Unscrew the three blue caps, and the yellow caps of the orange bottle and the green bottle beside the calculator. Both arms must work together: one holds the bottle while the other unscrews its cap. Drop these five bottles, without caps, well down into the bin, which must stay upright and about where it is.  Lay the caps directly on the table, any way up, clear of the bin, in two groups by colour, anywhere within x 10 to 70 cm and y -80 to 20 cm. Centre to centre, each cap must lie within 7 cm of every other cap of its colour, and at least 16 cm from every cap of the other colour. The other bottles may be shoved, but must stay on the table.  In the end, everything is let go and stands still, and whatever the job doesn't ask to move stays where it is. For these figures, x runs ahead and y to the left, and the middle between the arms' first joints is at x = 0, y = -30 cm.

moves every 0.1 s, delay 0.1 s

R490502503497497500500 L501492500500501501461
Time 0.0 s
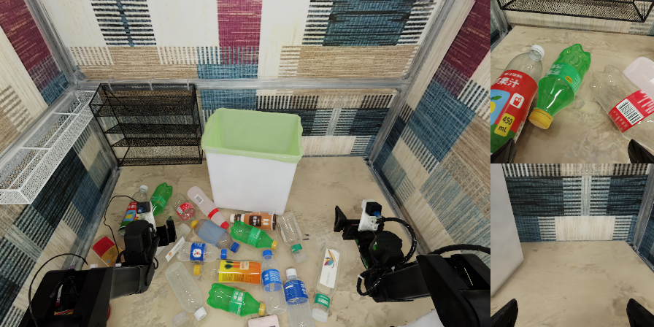C546 R584667367497510599600505502093 L426682366488545588599496515084

R480504507493494499500 L502485500499501502461
R467504509490491499500 L503477499499502503479
R458500510488488498500 L503471500500502504500
R468502507490491498500 L503479500499502504500
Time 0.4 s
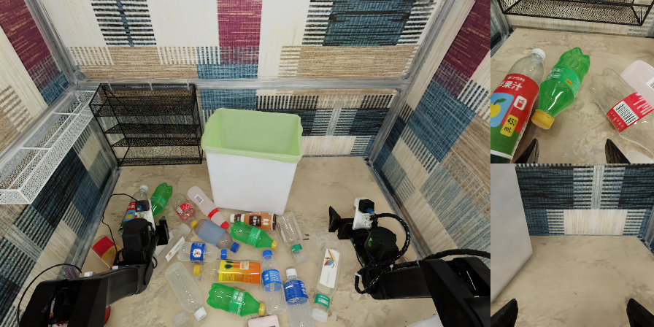C546 R575667368488516598599505511093 L426676366489544589599497514054

R468506502487491497500 L504483497497503506500
R465510498484490496500 L504484495496503507500
R464505497486490496500 L504482495497503507500
R464499492486489495500 L505477495498503508500
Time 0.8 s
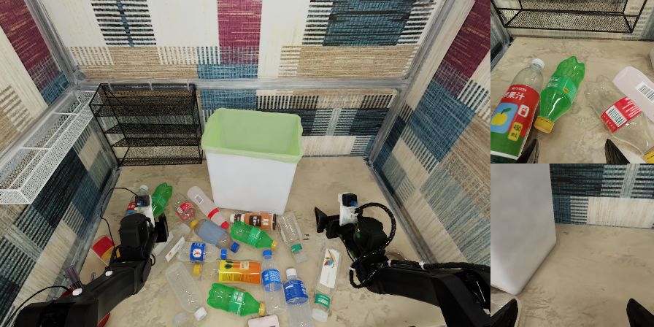C546 R564668368478528593597505522093 L428671365490545589599501511054

R464501487485489494500 L505478493497503509500
R468501485486490494500 L505481493496503509500
R469499480486490493500 L504482493496503510500
R471500475485490492500 L504484492496504511500
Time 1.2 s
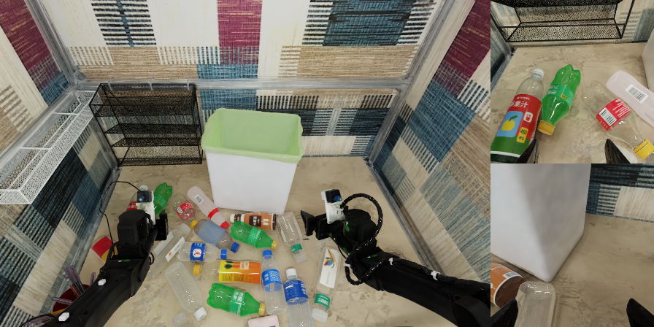C546 R553667364468541586594504533093 L430664363490545589599508507054

R474498475486490492500 L504486492496504511500
R477495471487490492500 L505485492496504511500
R481495467487490491500 L505485493497505512500
R482494465487490491500 L505486494497505512500
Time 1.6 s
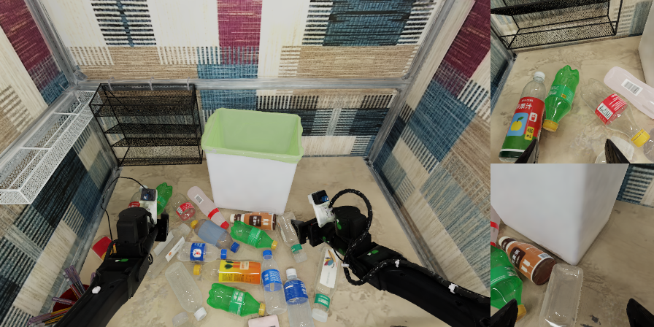C546 R544665354461553575589503545093 L433661360490547587599517502054

R483492463487489490500 L505486493497505513500
R484493462487489489500 L506484492497505513500
R487496466488490489500 L505484493498505512500
R484498466488489488500 L504482491498505513500
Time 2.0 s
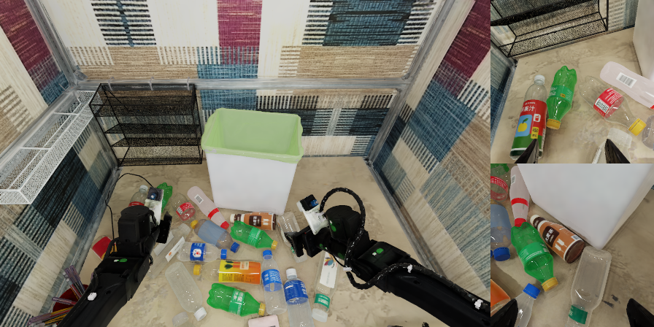C546 R537662343456564563583502556093 L435658358490549587596527495054

R481499467487487486500 L504482489497506515500
R486499477490490489500 L503486492498504512500
R481504482490490488500 L503485491498505512500
R476509483489489486500 L503486489497505513500
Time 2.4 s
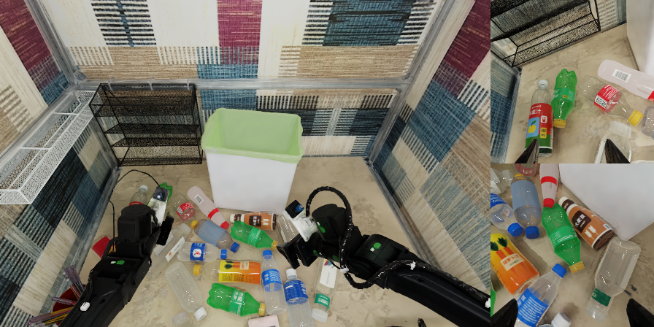C546 R531660335456574550576501565093 L437654355490550586592537489054

R476507486491490488500 L503486491497505511500
R474506485492489489500 L503483490498505512500
R474507484491489488500 L502484488498505513500
R476506486493489489500 L502487489498505512500
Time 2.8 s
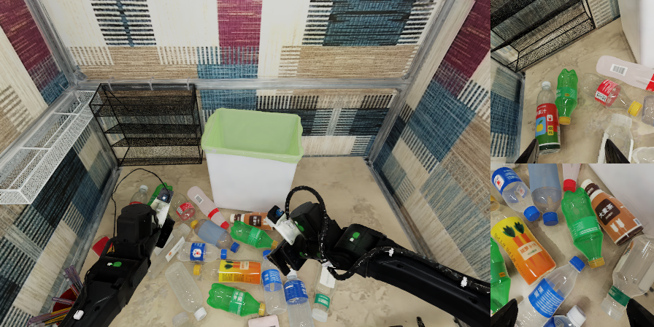C546 R521663331460584537567500574093 L439651352490551585587546483054

R473508483492488488500 L501485488498505512500
R475511479492488487500 L501485487498505513500
R476509481493489489500 L501486488498505512500
R476512478492488488500 L501486487498505512500
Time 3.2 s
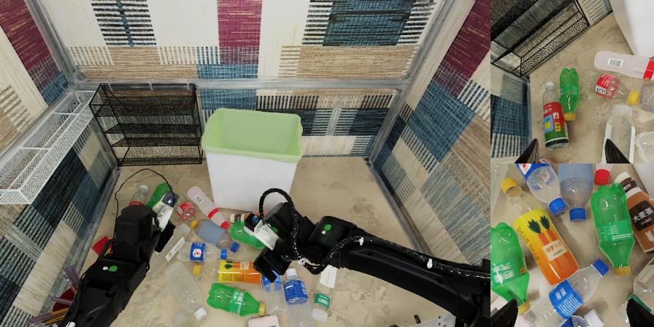C546 R510666325466591524556499583093 L440648348490552585580555476054

R478513476492488487500 L499486487498504512500
R478511477493488488500 L500487488498504510500
R480514474493488487500 L499488489499504510500
R484514474493489487500 L499489490499503509500
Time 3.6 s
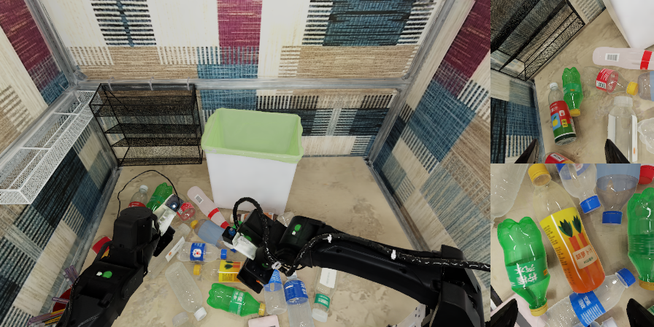C546 R503669319472595516547499588093 L441645345489552585574561472054

R485513476493489488500 L499490491499503508500
R491511481495492490500 L499490493500502506500
R495509483495493491500 L498491495500501505500
R496507484496494492500 L499491495500501504500
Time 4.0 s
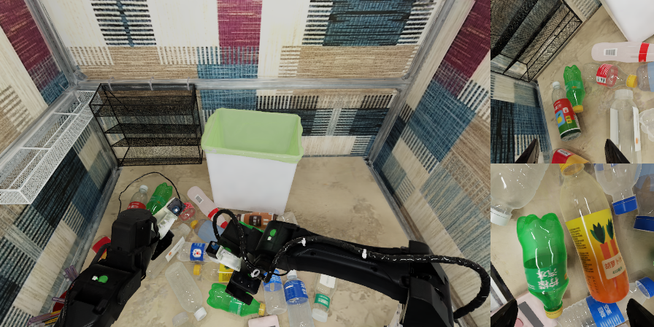C546 R498673314480597510539499592093 L441645343489553584570565468054

R494507485496494493500 L499491496500501504500
R496507486496494493500 L499490496501501504500
R497507488497495494500 L499490497501501503500
R498505489497496495500 L499491497501501503500
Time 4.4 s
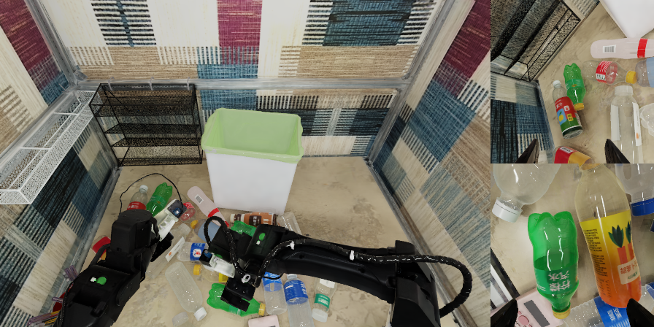C546 R496674311484598507535499594093 L441644342489554584567566467054

R498505489497496495500 L499491498
R498505489497496495500 L499490497
R498505489497496495500 L499490497501501502500
R499504491497496495500 L499490498
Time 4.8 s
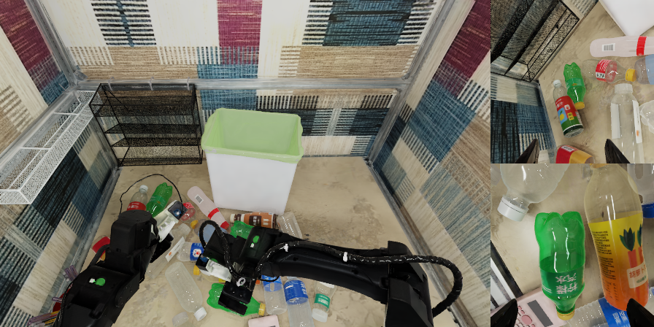C546 R494675309486599506533499594093 L441644341488554583566567466054

R500503493497497496500 L499491499
R501502495498497497500 L500492499
R502502495498498497500 L500492499
R502502495498498497500 L500492500
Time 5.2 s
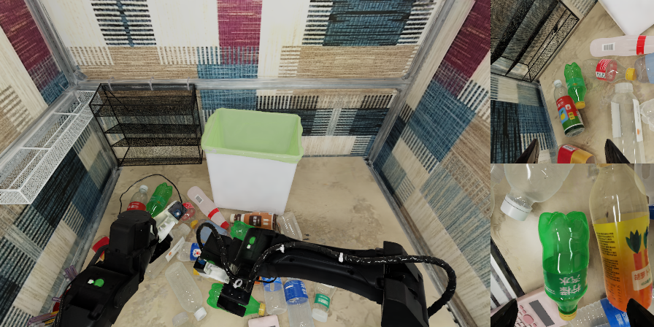C546 R494675308487599505532499595093 L441643341488554583565567466054

R502502495498498497500 L500493500
R502502495498498498500 L500496500
R501502496
R501501498
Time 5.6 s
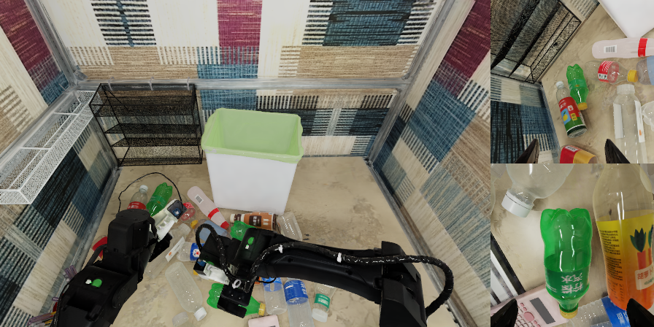C546 R495676307489599504531500595093 L441642341488553584565568466054

hold
hold
hold
hold
R495513499500500500482
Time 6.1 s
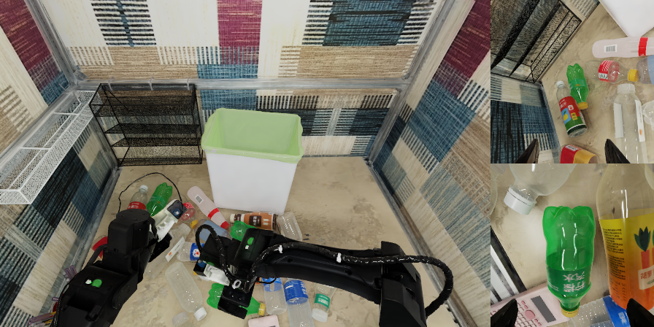C546 R495676307489599503530500595093 L441642341488553584565568466054

R491527497500499500482
R489537498500499500490
R492539499
R493533501
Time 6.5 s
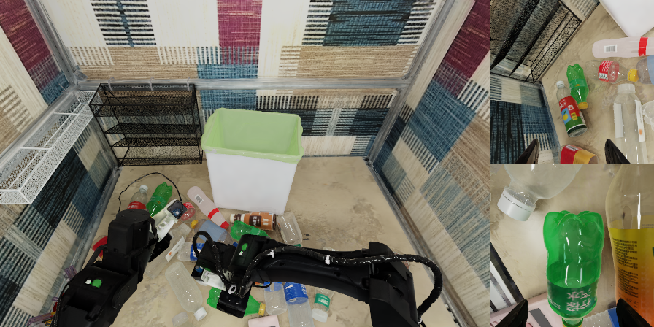C546 R493685306492600502529500596075 L441642341488553584565568466054

R493524503501500503500
R494519502502500503500
R496513502
R497513501
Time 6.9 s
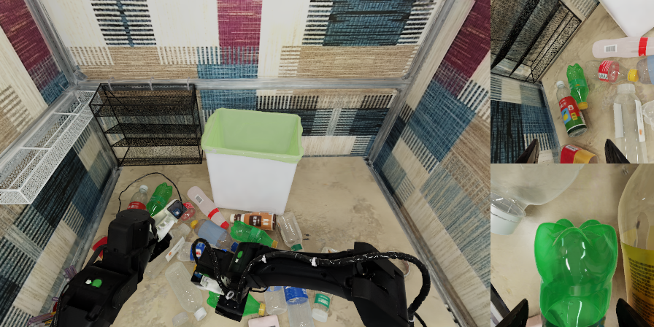C546 R491690306490599503529500596075 L441642341488553584565568466054

R498513501
R500515500
R501516500
R501515500
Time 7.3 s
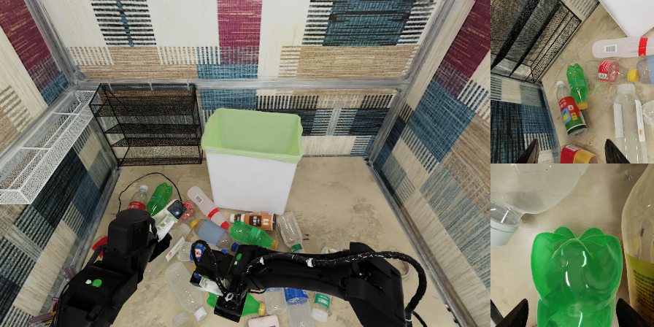C546 R490693307489599503528500596075 L441642341488553584565568466054

R500514501
R501511501
R501508500
R502507500
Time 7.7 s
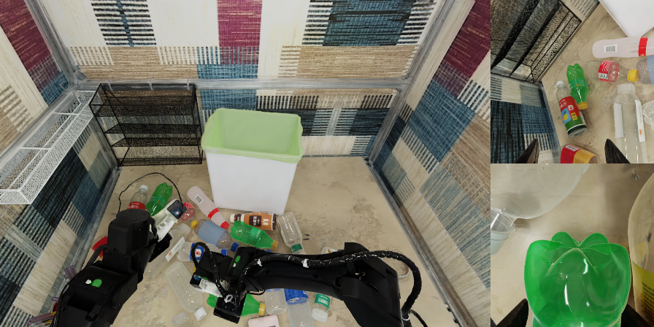C546 R490695307489599503528500596075 L441642341488553584565568466054

R503506500
R503506500
R504506500
R503505500
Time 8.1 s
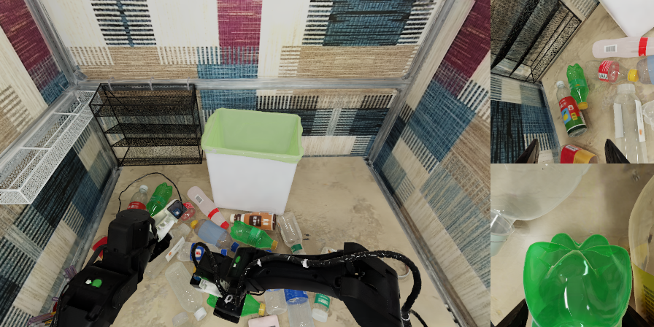C546 R490696307489599503528500596075 L441642341488553584565568466054

R501503500
hold
hold
hold
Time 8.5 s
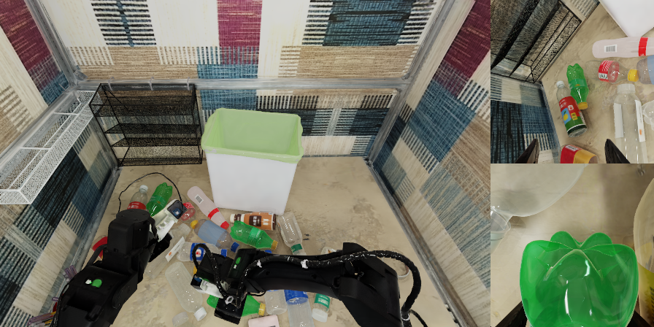C546 R490696306489599503528500596075 L441642341488553584565568466054

R501500500500501500460
R501500500500501500460
R501500500500500500460
R501500500500500500460
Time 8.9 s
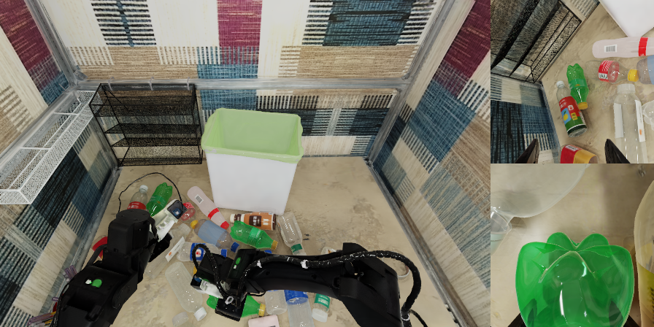C546 R490696306489599503528500596061 L441642341488553584565568466054

R501500500500500500460
hold
R502490500
R503481500
R505469500499501500490
R505458501499503501490
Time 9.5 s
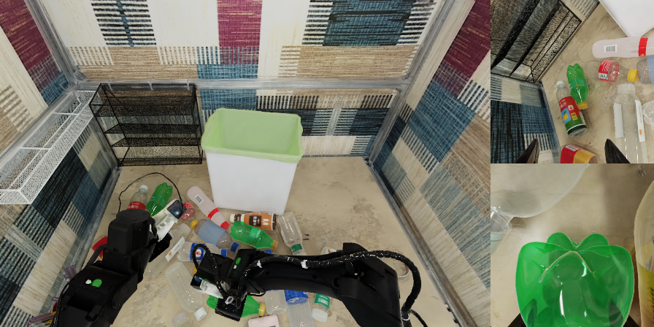C546 R491696306491600502528500596061 L441642341488553584565568466054

R503449503499506503490
R501444506499509505490
R500450509498513506490
R501460510496517506490
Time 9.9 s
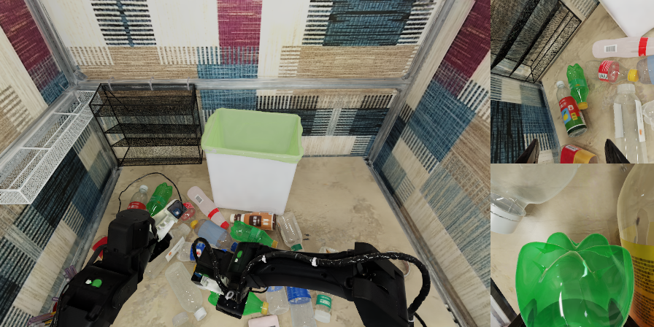C546 R491686306490599503533501594061 L441642341488553584565568466054

R501469511494520506490
R500473512493522507490
R496472512493522509490
R494472512493523509490
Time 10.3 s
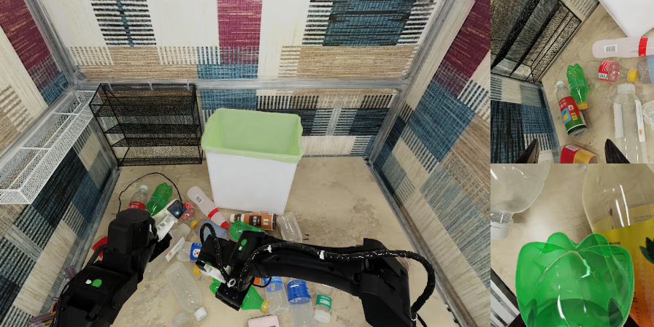C546 R493683310489599499553507584061 L441642341488553584565568466054

R493471513493523510490
R493470513493523510490
R494472513493523509490 L503499499500502502500
R494471514493523509490 L506499499500504504500
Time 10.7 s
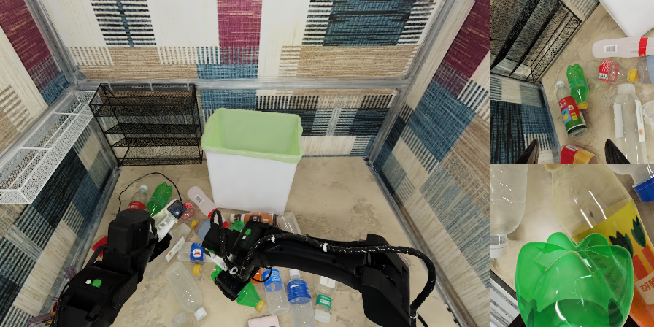C546 R492681313485599496568514572061 L441642341488553584565568466054

R493471514493523510490 L510499498500508507500
R494472514493523509490 L513499497500510510500
R495473514492523509490 L517499495500514514500
R494471515492523509490 L520499494500517517500
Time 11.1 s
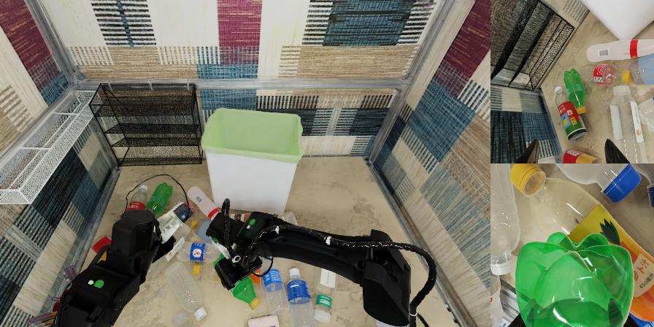C546 R491678317479598494581521554061 L446642340494553585556572459054

R495472515492523509490 L520499493500518519500
R496473515492523509490 L519499492501518520500
R496474514492522509490 L519499491501518520500
R496473514492522509490 L518499490501518520500
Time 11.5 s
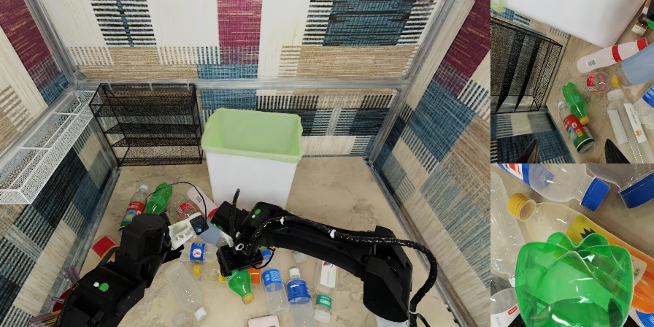C546 R491676321474596491590527533061 L454642338503552585534580451054

R495471516492522509490 L518500489502518520500
R495470516492522509490 L517501489502519521500
R496471516492522509490 L517502488502519521500
R498473515491522508490 L516503488502518521500
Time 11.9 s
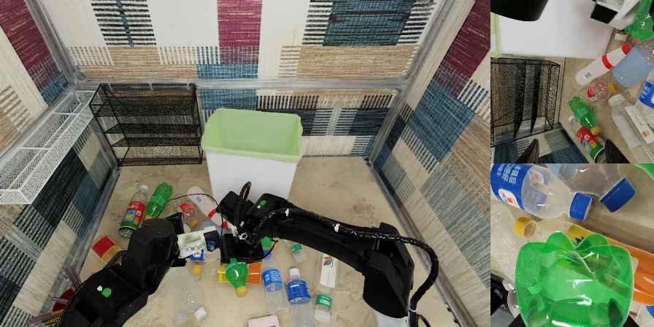C546 R490672325468594490594533511061 L462641335511551586509585448054

R498474515490522508490 L517503486503519521500
R498473516490522509490 L516502486503519521500
R498474516490522509490 L515502486504519521500
R499475515490522508490 L514502486505518521500
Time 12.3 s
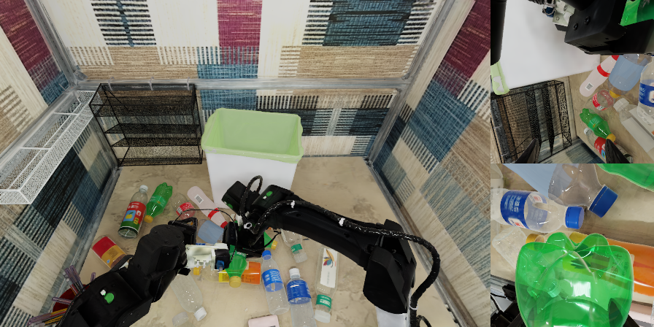C546 R491669329462592489592537487061 L469641332520550584484586452054

R498473516491521508490 L514502485505518520500
R498472517491521509490 L514502484506518520500
R499473517490521508490 L513503484506518520500
R501475516490520508490 L512503485506518520500
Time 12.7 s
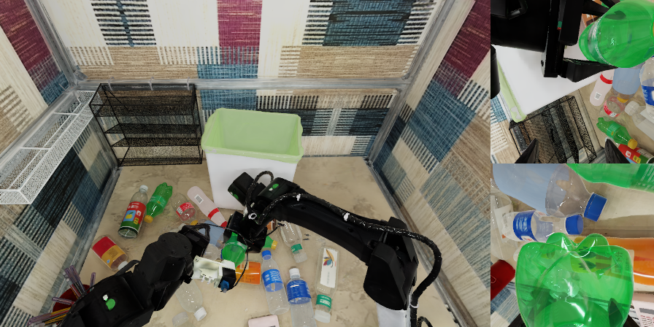C546 R491666334456589489586538465061 L476640327529549582460584463054

R499477512493515507490 L506503490504513516500
R499480509493513506490 L504503491504511514500
R498480508494511506490 L504503491504510513500
R498479509495510506490 L505504490504510512500
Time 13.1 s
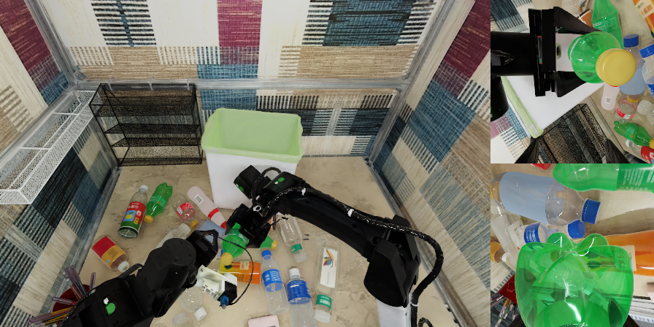C546 R491663337452587489578537450061 L479640324534549580446580474054

R499481509496509506490 L503504492503508510500
R500482509496508505490 L501504493503507509500
R500483508496508505490 L501504493503507509500
R499482508497508505490 L501504492503507509500
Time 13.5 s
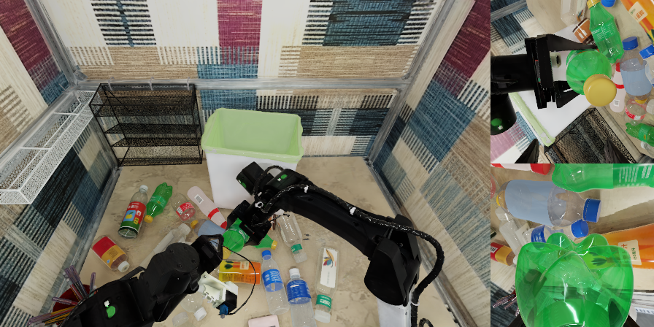C546 R492662339449586489573536441061 L482640321538549579438576483054

R499483507497506505490 L501505493502505508500
R499483507498505505490 L499506495501504508500
R498483506499504505490 L497506497500502506500
R498485505500503504490 L496505498500501505500
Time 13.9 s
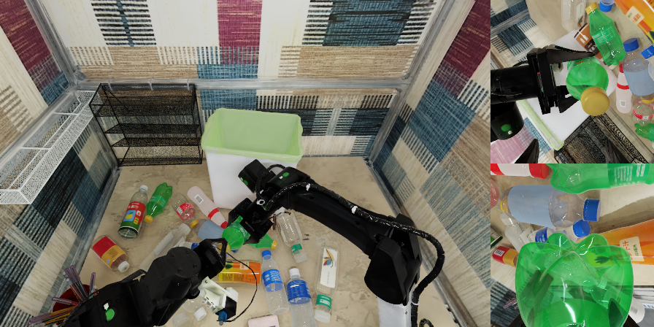C546 R492661340448585489570534437061 L483640320539549578434574487054

R498485504500501504490 L496504498500501504500
R498485504501501504490 L496504499500500503500
R498485504501500504490 L496504499500500503500
R498488504501501503490 L497504499
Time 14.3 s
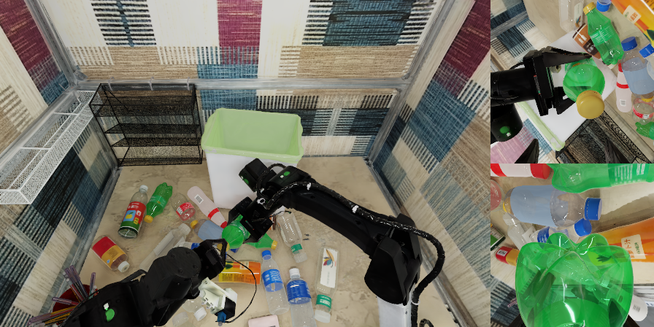C546 R492659340447584490568535436061 L483640320539549578433573487054

R499491502 L498504499
R500496500 L498503499
R501498499 L499502499
R501498499
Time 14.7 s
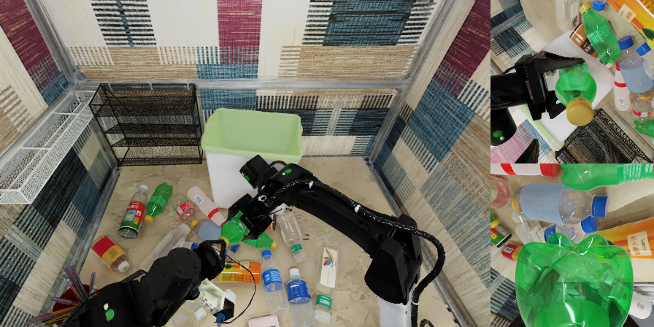C546 R491658341445583490567537436061 L482640320538550578432572487054

hold
R501498500
hold
hold
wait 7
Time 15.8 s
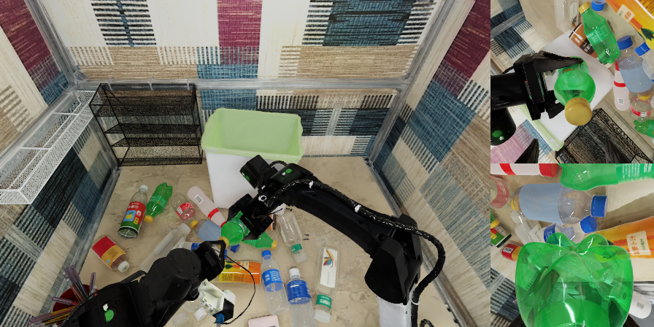C546 R491658341445583490567537436061 L482641320538550578432572487054

hold
hold
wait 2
L503505506
L504509511
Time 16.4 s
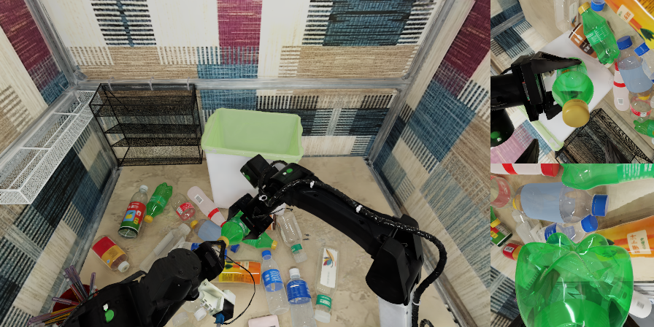C546 R491657341445583491567537436061 L482642320537550578432572487054

L506510513
L507507514
L508502509
L508500508501502498500
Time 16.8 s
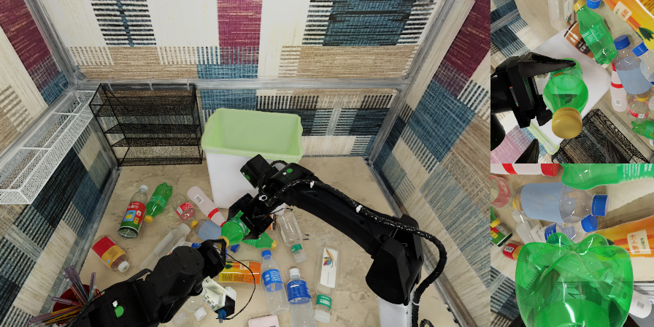C546 R491657341445583491567537436061 L482645323536551578431571486054

L507499508501502498500
L507501509
L507502509
L508503509
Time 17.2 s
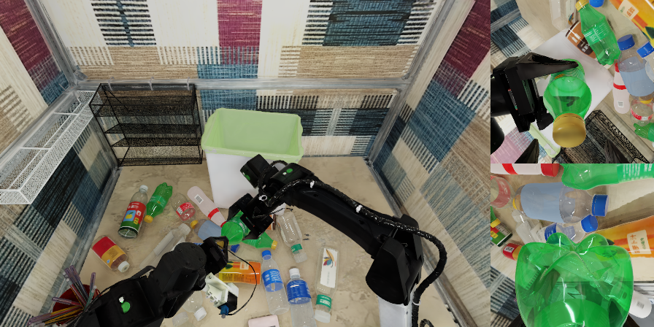C546 R491657341445583491567537436061 L484646325536550579431571486054

L506501507
L505500505
L504499503
L503497503
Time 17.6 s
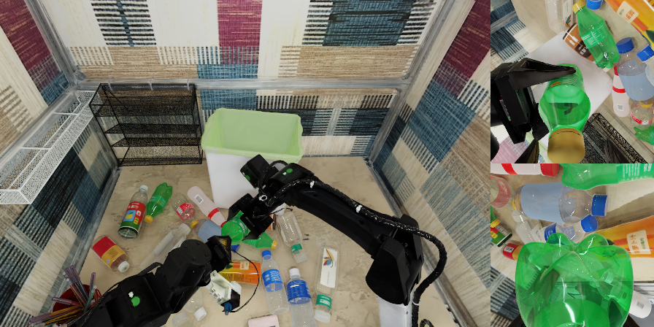C546 R492657341445583490567537436061 L485647326536551578431571486054

L502497503
L502498502
L502498502
L502499501
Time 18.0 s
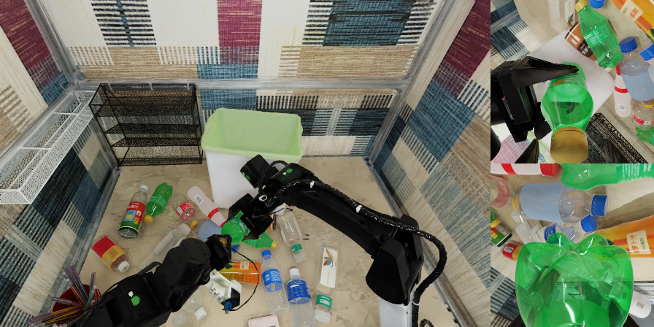C546 R492657341445583490567537436061 L485647327537550578431571487054

hold
hold
L500499500500500500460
L500499500500500500460
